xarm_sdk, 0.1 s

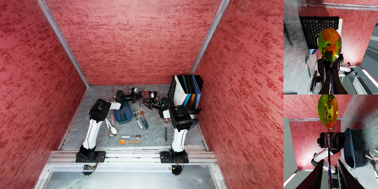R 392 -80 178, 31 95 0, -2 0 -100, 34. L 439 -61 177, 1 -100 10, 1 10 100, 4. Camera -131 -58 901, 64 -1 -77, 0 -100 1
right.set_servo_cartesian([392.2, -80.0, 177.6, -90.2, 0.9, -17.9])
right.set_gripper_position(317)
left.set_servo_cartesian([438.8, -61.5, 177.3, 84.5, 0.6, 0.6])
left.set_gripper_position(34)

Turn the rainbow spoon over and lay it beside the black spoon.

right.set_servo_cartesian([391.9, -79.1, 178.1, -90.0, 0.3, -17.8])
right.set_gripper_position(0)
left.set_servo_cartesian([438.2, -61.5, 177.3, 84.5, 0.3, 0.7])
left.set_gripper_position(0)
